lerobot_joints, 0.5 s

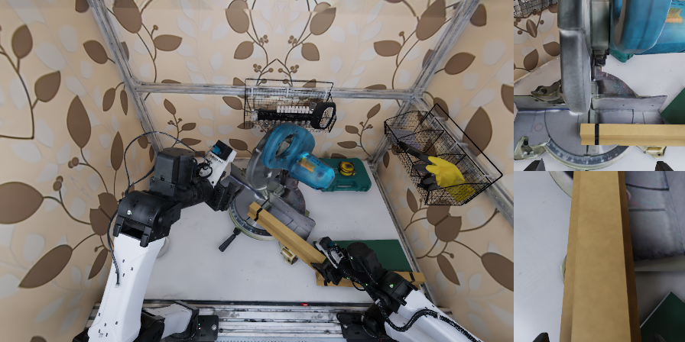R joints 35 37 22 -25 -8 -7, 183 -143 112, 52 56 -65, 73 -69 0, 62. L joints -19 76 114 -72 20 12, 267 151 447, 63 -58 -52, -68 -73 1, 67. Camera -92 96 909, 65 -2 -76, -1 -100 2
{"right_j1.pos": 35.4, "right_j2.pos": 37.2, "right_j3.pos": 21.5, "right_j4.pos": -25.2, "right_j5.pos": -8.4, "right_j6.pos": -7.3, "right_grip.pos": 65, "left_j1.pos": -19.5, "left_j2.pos": 75.5, "left_j3.pos": 114.2, "left_j4.pos": -72.5, "left_j5.pos": 19.8, "left_j6.pos": 12.3, "left_grip.pos": 71}

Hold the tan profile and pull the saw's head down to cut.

{"right_j1.pos": 35.3, "right_j2.pos": 37.8, "right_j3.pos": 21.7, "right_j4.pos": -24.1, "right_j5.pos": -8.9, "right_j6.pos": -7.9, "right_grip.pos": 65, "left_j1.pos": -19.5, "left_j2.pos": 75.5, "left_j3.pos": 114.2, "left_j4.pos": -72.5, "left_j5.pos": 19.8, "left_j6.pos": 12.3, "left_grip.pos": 72}
